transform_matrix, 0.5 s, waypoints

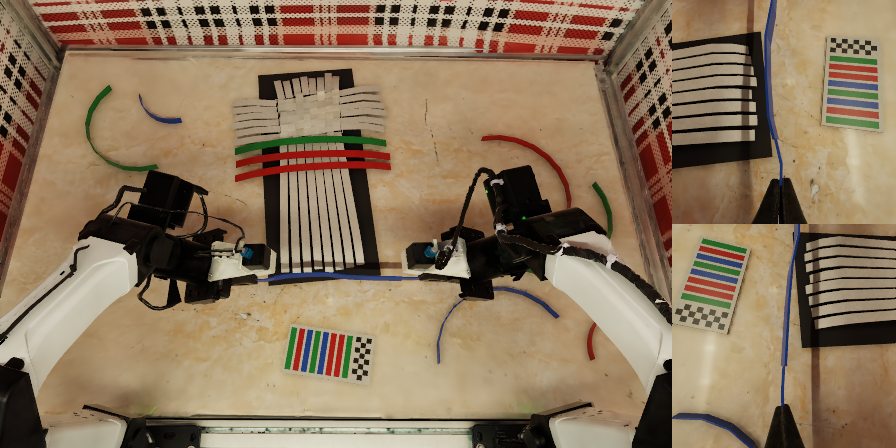R 242 -141 100, 2 62 -79, 100 5 7, 0. L 241 135 92, 2 -63 -78, -100 3 -6, 1. Camera -2 8 859, 40 -1 -92, -1 -100 1
right matrix: -0.083 0.996 0.020 0.242 0.785 0.053 0.618 -0.141 0.614 0.067 -0.786 0.100; gripper: 0.000
left matrix: -0.061 -0.998 0.022 0.241 -0.775 0.034 -0.631 0.135 0.629 -0.055 -0.776 0.092; gripper: 0.001

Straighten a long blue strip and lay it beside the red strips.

right matrix: -0.022 0.998 0.066 0.232 0.824 -0.019 0.566 -0.168 0.566 0.067 -0.822 0.078
left matrix: 0.012 -0.998 0.068 0.232 -0.827 -0.048 -0.560 0.164 0.562 -0.049 -0.826 0.077; gripper: 0.000
